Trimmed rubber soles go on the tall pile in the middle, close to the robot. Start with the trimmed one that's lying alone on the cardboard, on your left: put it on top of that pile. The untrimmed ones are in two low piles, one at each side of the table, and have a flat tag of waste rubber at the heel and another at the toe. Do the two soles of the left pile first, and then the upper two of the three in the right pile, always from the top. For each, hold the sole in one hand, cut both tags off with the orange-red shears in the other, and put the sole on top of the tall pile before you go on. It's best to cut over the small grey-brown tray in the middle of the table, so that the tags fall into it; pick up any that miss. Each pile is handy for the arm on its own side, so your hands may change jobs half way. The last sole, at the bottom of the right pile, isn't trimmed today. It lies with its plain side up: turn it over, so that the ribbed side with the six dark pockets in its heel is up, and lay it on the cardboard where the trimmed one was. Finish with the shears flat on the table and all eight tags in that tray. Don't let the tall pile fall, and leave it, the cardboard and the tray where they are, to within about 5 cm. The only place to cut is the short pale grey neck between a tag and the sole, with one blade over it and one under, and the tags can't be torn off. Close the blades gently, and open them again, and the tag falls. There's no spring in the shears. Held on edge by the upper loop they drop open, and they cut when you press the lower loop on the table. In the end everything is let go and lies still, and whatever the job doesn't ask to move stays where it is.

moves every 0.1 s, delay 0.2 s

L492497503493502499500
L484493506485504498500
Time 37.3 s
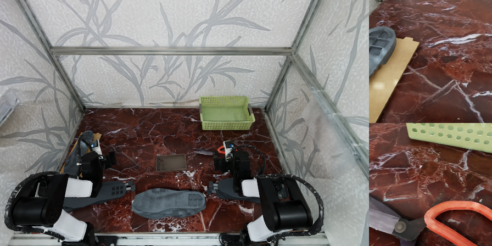C550 R547705376480549585597497525094 L397704376475539588597506525094

L477487509480505497500
L478483510478507496500
L483494504473510496500
L485504498468511495500
L486506496467511494500
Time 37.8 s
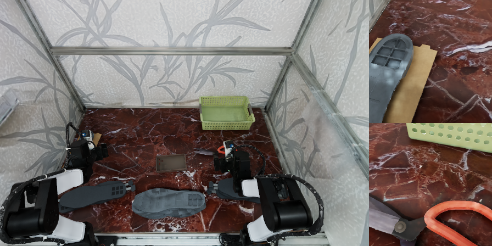C550 R547705376480549585597497525094 L386697381477555580597508523094

L486507495467511494500
L486507492467510493500
L486505491468510493500
L485502491468510493500
L485501490468510493500
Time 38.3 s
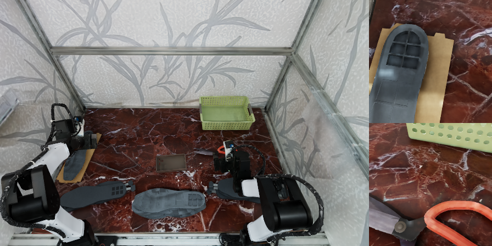C550 R547705376480549585597497525094 L377693385485577562599509513094

L493504486476507494500
L496504483477507494500
L497503481477506493500
L492498490479506494500
L495500488485504495500
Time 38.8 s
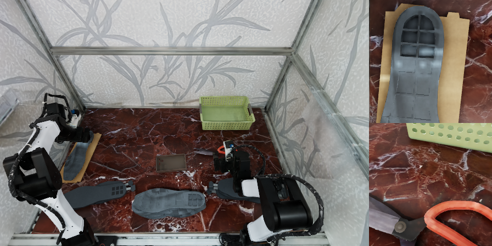C550 R547705376480549585597497525094 L370691388493593537600506502094

L499502483485503495500
L500502483486503495500
L497499490487503496500
L495499490487502496500
L495499488487502496500
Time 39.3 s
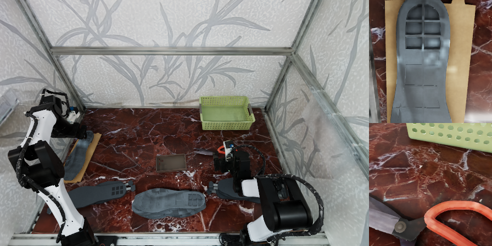C550 R547705376480549585597497525094 L367690388497597526600504498094

L495500487486502496500
L497501485488502496500
L500502484490501497500
L502503483491501497500
L502502486493500498500
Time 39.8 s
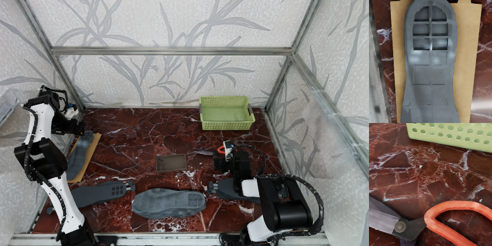C550 R547705376480549585597497525094 L364689390499598518600502495094

L500502489495500498500
L500502490495500499500
L500502492496500499500
L500501495
L500501497
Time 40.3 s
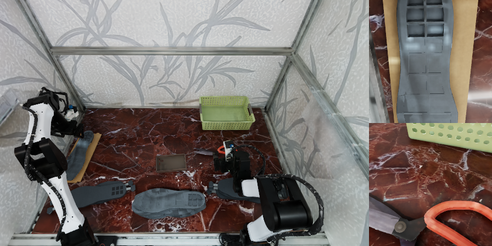C550 R547705376480549585597497525094 L365689387501599513600500495094

hold
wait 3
L498514504499500500500
L497529508497499500500
L497537509495499500500
L497545510494499500495
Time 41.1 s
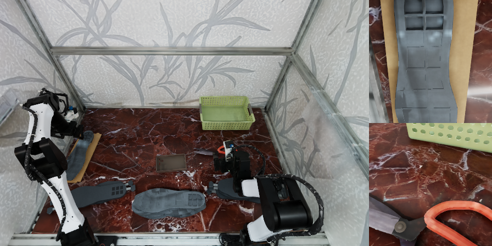C550 R547705376480549585597497525094 L364690386501599510600499495094

L498545511494499501495
L499540511496499502500
L499534510498499502500
L501527509
L503520507
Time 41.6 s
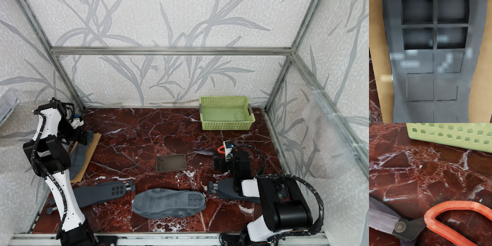C550 R547705376480549585597497525094 L362707388502600501600498496090

L505520504
L505519504
L506519503
L506515503
L506514502
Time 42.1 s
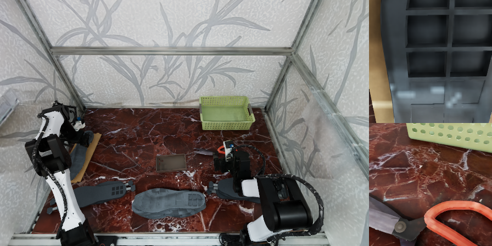C550 R547705376480549585597497525094 L361713390500600502600500496090

L506515501
L507516500
L507517500
L506516501
L506513501
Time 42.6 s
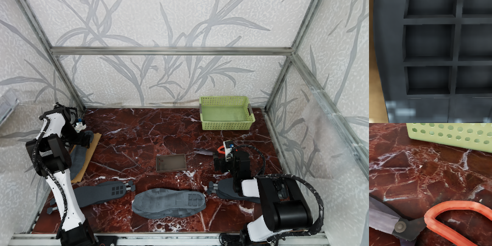C550 R547705376480549585597497525094 L361717390500600502600500496090

L507510500
L507509500
L507509499
L507509500
L507509499
L507508499
L506508500
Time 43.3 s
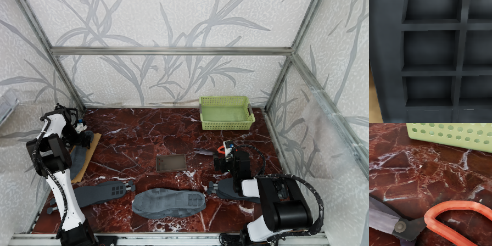C550 R547705376480549585597497525094 L361718390500600503600500496089

L506508500
L506508500
L506508500
L506508500
L506508500
R502488503496496495500 L506508499498500499460
R504476506491491489500 L506508500498500499460
R505467509490488487500 L510495497497500499460
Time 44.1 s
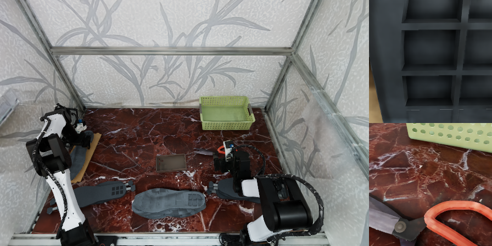C550 R547706376480550584597497525094 L361718390500600503600500496081

R504467508490487487500 L513480494498501499460
R502485498486486488500 L516466493498502499460
R499501491485489491500 L515466494498502499460
R499499493487489492500 L524460488499506499490
R500493496488488492500 L528455486502508499490
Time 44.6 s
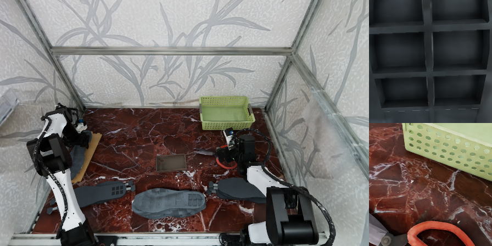C550 R549693382480561577592485536094 L364717389501600500600499496067

R501486501488487491500 L532449481504510500490
R500490501491490494500 L523450488506509500490
R499496498490489494500 L524451490507510500490
R500501495488488494500 L527457488506511500490
R502496499487486493500 L534461480504513499490
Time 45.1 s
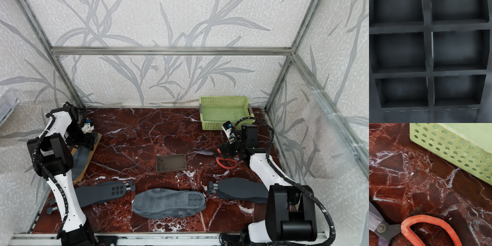C550 R550689383479570568586480548094 L374709384501600498599499486067

R501493500491489495500 L528464487505511499490
R500495498490488495500 L528462488507512499490
R499500496489487495500 L529462486507512499490
R500499499487485495500 L535462480506513499490
R500499497490488497500 L528465488506511499490
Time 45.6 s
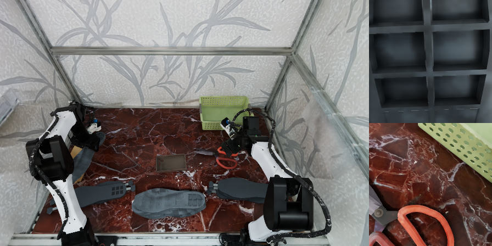C550 R551687385478579557577478560094 L385703377502600497596498473067

R500501496490488497500 L529466488506511499490
R500503494489487497500 L530469484505512498490
R500503498488485496500 L536470477504513498490
R500502497490488498500 L529471483505511498490
R499504495489488498500 L531471483505511498490
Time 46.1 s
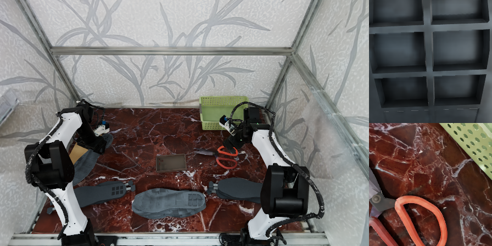C550 R552687388478586547568479570094 L396698372501600498592498461067

R500507494488487498500 L532474481505512497490
R501508497487485498500 L537476476504513497490
R500507494489488499500 L529477482504511497490
R500510492489487499492 L530477483505511497490
R500511492488486499492 L531480481505511497490
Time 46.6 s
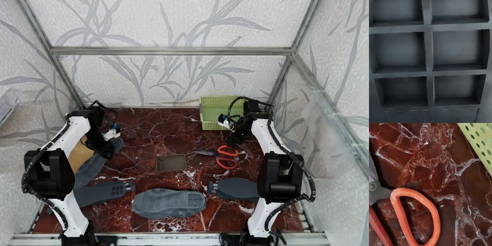C550 R554688391478591535556482581094 L409694365502600498585498447067

R501513496487485499495 L537482476504513497490
R500511494489488500500 L530481483505510497490
R500513491488488500489 L530481484505510497490
R501514491487487500489 L531483482504510497490
R503516495486485500494 L535485477504511497490
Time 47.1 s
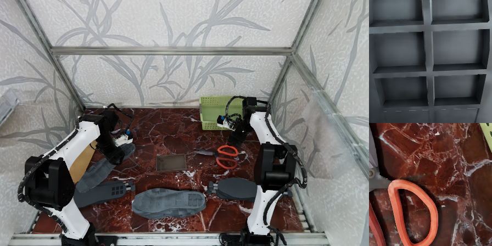C550 R554693392478595522542489590081 L422692358502600499575497434067

R502515492487488500500 L529484483504509497490
R501509486489492501500 L528484483505508496490
R499503484492496501500 L530484483505508496490
R499499487494498502500 L535485478504510496490
R499499489495499502500 L529485483504508496490
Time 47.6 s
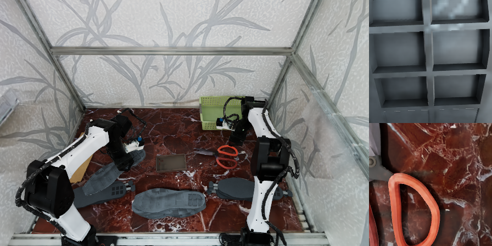C550 R555698394477597512531496595076 L433692351502600498565497424067

R499499490495499502500 L528485483504508496490
R499499491496499502500 L530486482504508496490
R499499494497500502500 L536485479504510496490
R498500496 L528485483504508495490
R498500498 L526485485503507495490
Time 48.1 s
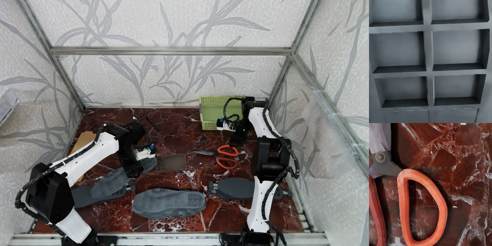C550 R556698392477597508530499595076 L448692343502600498551497414067

R498501500 L528485484503507495490
L536485480503510495490
L531485484503508495490
L531485487503508495490
L534485488503508495490
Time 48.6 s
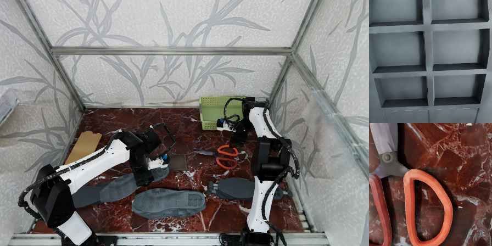C550 R555697391475597507530500595076 L460692334503600498538497407067

L540486485503510495490
L532487488503508495490
L531487488502508496490
L533486488502508495490
L540486485502510495490
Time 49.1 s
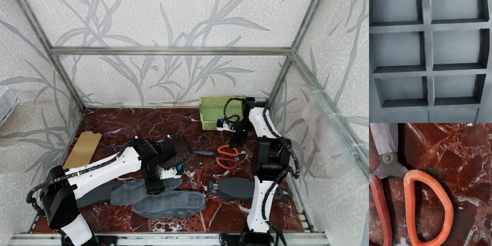C550 R555698391475597507530501595076 L470692329504600499526498404067

L531487486502508496490
L531487487502508496490
L532486487501508496490
L535486486501509496490
L530486485501509496490
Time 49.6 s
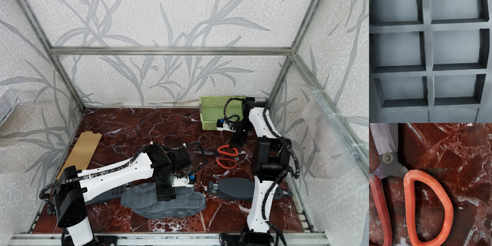C550 R555698391475597507530501595076 L484692323505600499513498401067

L519494489501506497490
L511499495501503497490
L508502498501502497490
L508504499501502497490
L508504498501502497490
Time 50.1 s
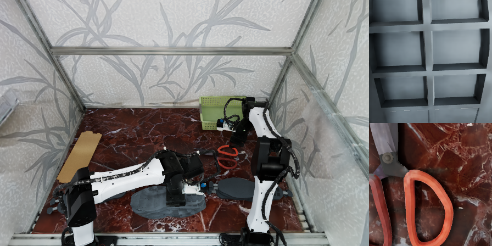C550 R555698391475597507530501595076 L492693318506600499505499400067

L507500499501502497490
L505499500501501497490
L504499500501501497490
L503501500
L503502500
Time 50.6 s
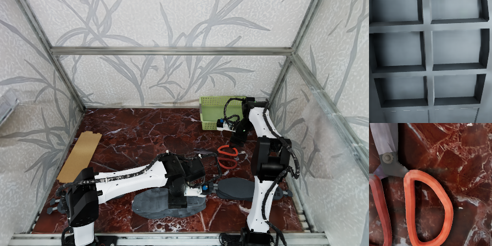C550 R555698391475597507530501595076 L493697318506600499503499400067

L503499501
L503498500
L503497500
L503497500
L503497500
L503497500
L503497500
L503497500
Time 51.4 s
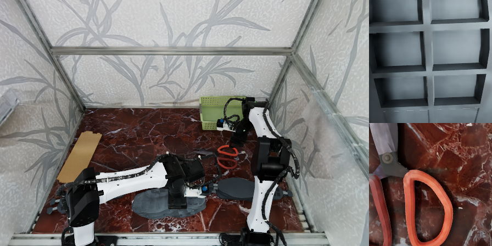C550 R555698391475597507530500595076 L493698318506600499503499400067

L503497500
L503497500
L503497500
L503497500
L503497500
L503498500
L502498500500501498520
L502498500500501498520
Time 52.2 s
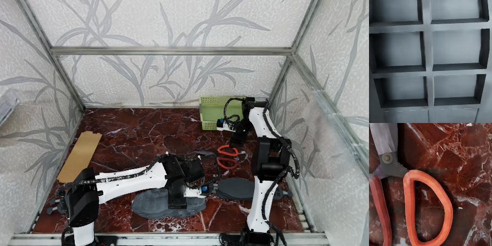C550 R555698391475597507530500595076 L493698318507600500503499400067

L502498500500501499518
L497497499
L494498498
L494498498
L490478499499498503500
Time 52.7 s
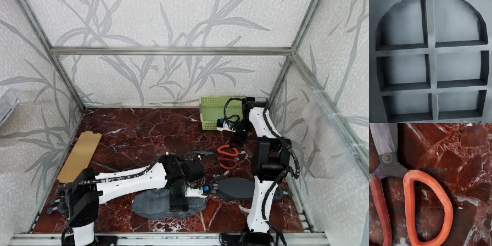C550 R555698391475597507530500595076 L495699318510599501502500400086

L486458500499498502500
L474459504500497501500
L461470505500497501500
L451487505499496504500
L447500507498496506500
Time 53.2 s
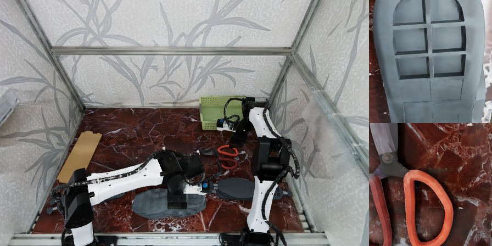C550 R555698391475597507530501595076 L491687318512599501502501400086

L450506507498497505500
L453506507499498504500
L454503507499498503500
L455502508
L455503508499498503500
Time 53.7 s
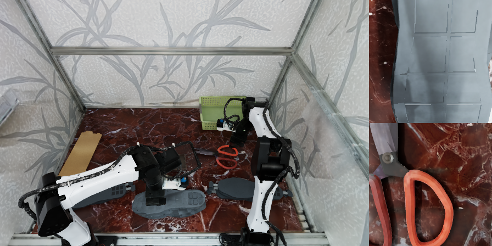C550 R555698391475597507530501595076 L471686320508600500507500400086

L453504506499499503500
L453504505499499503500
L454504505498499504500
L454504505498499504500
L453505505498500504500
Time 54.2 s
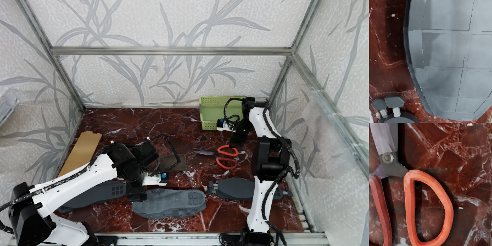C550 R555698391475597507530501595076 L454686323507600501512500401086

L453506503498500504500
L453505503498500504500
L453505503498500504500
L454505503497500504500
L453505502497501504500
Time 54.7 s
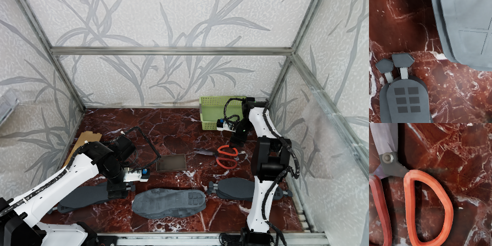C550 R555698391475597507530501595076 L436685326506600502516501401086

L454505502497502504500
L456505500497502504500
L468505499496503504500
L473505498496503504500
L476506498496502503500
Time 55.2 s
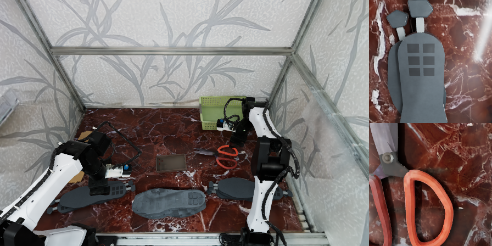C550 R555698391475597507530501595076 L420685328505600503520502402086

L475506498496501503500
L477506498496500503500
L481506497496501503500
L484506497496500503500
L485506497496500503500
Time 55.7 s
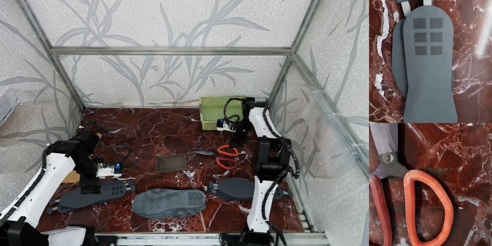C550 R555698391475597507530501595076 L413685329504600503519502402086

L485506497496500503500
L485506497496499503500
L486506497496499502500
L489506497496499502500
L492506497496499502500
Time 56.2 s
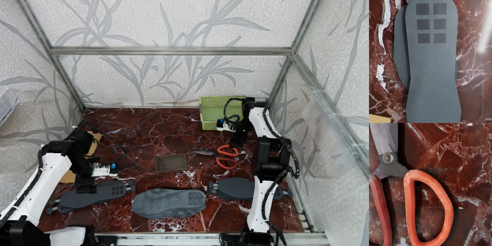C550 R555698391475597507530501595076 L410685330504600503518502402086

L494506497496500502500
L495506497496499502500
L495506496496499502500
L494506497496499502500
L495505497496499502500
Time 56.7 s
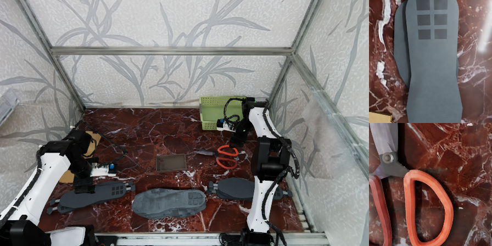C550 R555698391475597507530501595076 L409685330503600503518503402086

L496504497497499501500
L498502497
L499501497
hold
hold
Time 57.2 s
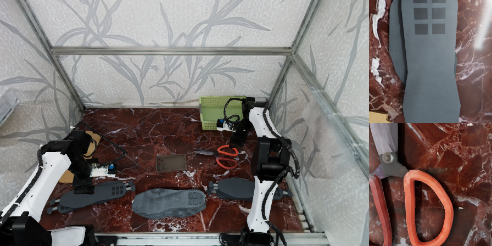C550 R555698391475597507530501595076 L407687329502600500519500402086

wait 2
R500514500 L501514501
R499529500 L501529501
R499540501 L500540503
R499542506502501499500 L500541509503500500500
R500527510504501499500 L500525514506500500500
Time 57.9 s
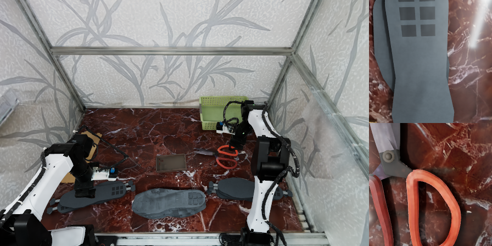C550 R555703389475597505530503595076 L407693326502600496519495402086

R500524511504501499500 L500523516506500500500
R499521511505501499500 L500522516506500500500
R499524508503501499500 L500525512505500500500
R499518505 L500518511504500500500
R499509506 L500514512505500500500
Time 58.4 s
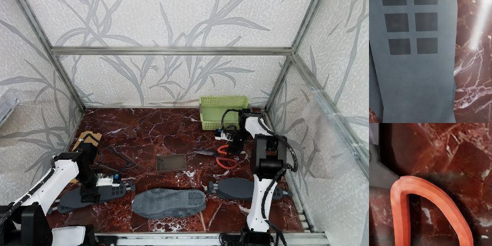C550 R555717390475597505530502595076 L408706326502600495519495402086

R499505505 L500512512505500500500
R499504504 L500514509503500500500
R499504502 L499512508
R499504502 L499510509503500500500
R500504502 L499509508503499500500
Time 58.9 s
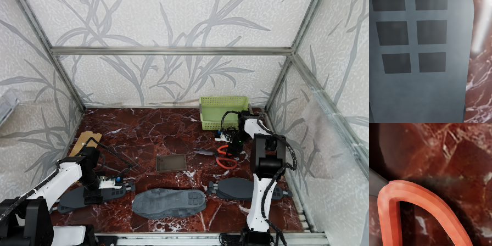C550 R555718391475597507531501595076 L408712327502600497519496402086

R501504501 L500510507
R501504501 L500510507
R501504501 L500507506
R501504501 L500503507
R501504501 L500501506
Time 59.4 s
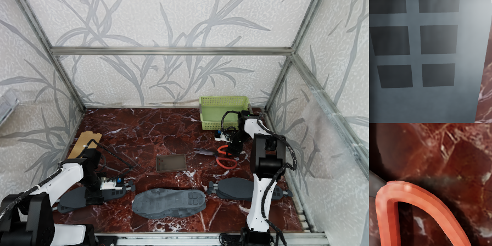C550 R555718391475597507531501595076 L407715328502600497519497402086

R501504500 L500501506
R501504500 L500501505
R501504500 L500501505
R501504500 L500501504
R501504500 L500500503
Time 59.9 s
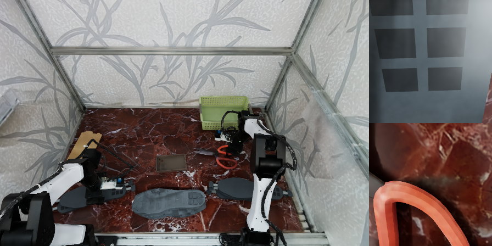C550 R555718391475597508531500595076 L407715328502600498519498402086

R501503499
R501504499
R501503499
R501503499
R500503499
R500503499499500500460 L500500500500500500460
R501503498499500500460 L500500500500500500460
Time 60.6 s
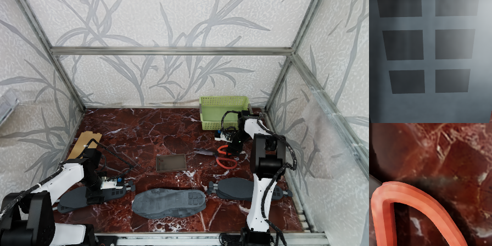C550 R555718391476597508531500595076 L407716329502600499519499402086

R501503498499500500460 L500500500500500500460
R500503497499500500460 L500499500501500500460
R500503497499500500460 L500500500501500500460
R500503497499500500460 L500500500501500500460
R500480497500499500490 L498477504500498500490
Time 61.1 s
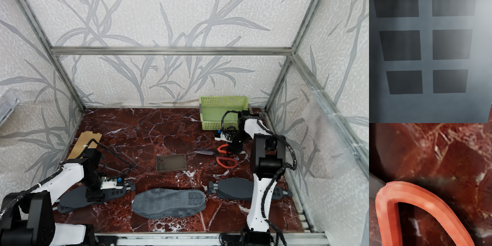C550 R555718392476597508532500595056 L407716329502600499519499402065

R499456497 L496454508500497500490
R499442497503496501490 L495454515501492500490
R498429500508494503490 L497466516501487500490
R496423500511492504490 L499485509498484500490
R495429498511492505490 L500495502495487499490
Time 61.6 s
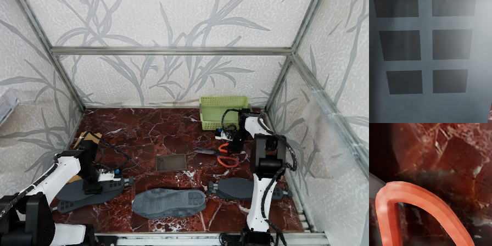C550 R556714392477597507531500595056 L406704336502600504525503403065

R493424500513492506490 L499496508497487500490
R491423499515491507490 L499494514499485500490
R489418499516489508490 L499494519500483500490
R489428499514491508490 L500494514501487500490
R489438499512493508490 L500495509501491500490
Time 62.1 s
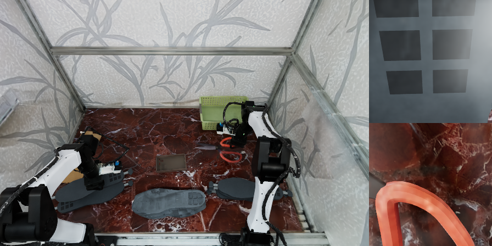C550 R556700392476596512523493597056 L406704339502600499542499409065

R483439497513492509490 L500495511501490500490
R477432498516489510490 L500495518501486500490
R473423499520487510490 L500494522501484500490
R477427500519489509490 L500495516501488500490
R469429500520488510490 L500495517501486500490
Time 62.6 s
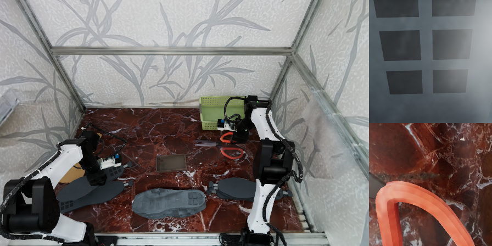C550 R554692392472595516517489598056 L406704342502600499553499415065

R460431500521486510490 L500495520501484500490
R458435500521485510490 L500495522501483500490
R454430502524484511490 L500495522501482500490
R466437502521488510490 L500495515501487500490
R465435503522487511490 L501495517501485500490
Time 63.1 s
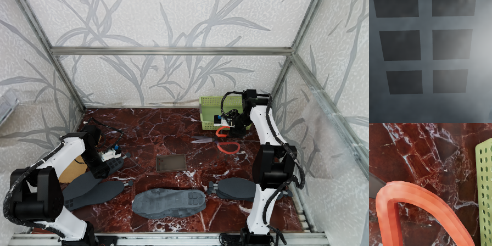C550 R546681393466591524507477597056 L406704349502600500568499427065

R467438502521488511490 L501495515500486500490
R459432503525485511490 L501494521500482500490
R465435501523487511490 L501495515500487500490
R461431501525485512490 L501495517500484500490
R468436499522487511490 L501496513500487500490
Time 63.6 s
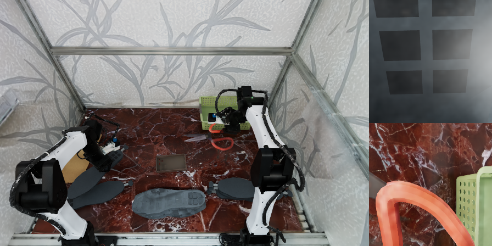C550 R537674395459586531498465594056 L405703356501600501581499441065

R461436500525485511490 L500495520500482500490
R454434500528482512490 L500495524500479500490
R461437498526484512490 L501495519500483500490
R460437499527483513490 L501495520500481500490
R459437500529482514490 L501495519500479500490
